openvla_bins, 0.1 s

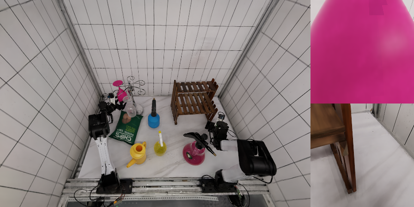R 449 147 937, 33 -37 87, 93 25 -25, 93. L -267 -38 1045, 63 -61 48, 77 38 -52, 80. Camera 894, 2 -65 -76

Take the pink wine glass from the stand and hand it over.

128 128 128 128 128 128 255 127 126 126 130 127 130 108
